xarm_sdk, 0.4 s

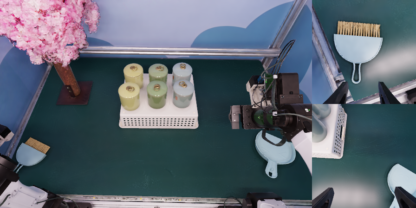R 258 -289 210, 56 3 -83, 6 -100 0, 93. L 137 495 85, 34 -16 -93, -32 -95 4, 49. Camera -104 -6 751, 60 1 -80, 2 -100 0
right.set_servo_cartesian([258.3, -288.6, 210.3, 179.7, -34.2, 3.8])
right.set_gripper_position(843)
left.set_servo_cartesian([137.3, 495.3, 84.7, 177.4, -21.9, -17.7])
left.set_gripper_position(442)

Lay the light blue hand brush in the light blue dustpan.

right.set_servo_cartesian([258.4, -288.6, 210.3, 179.7, -34.4, 3.8])
right.set_gripper_position(850)
left.set_servo_cartesian([146.8, 509.6, 67.1, 179.7, -1.3, -22.1])
left.set_gripper_position(436)
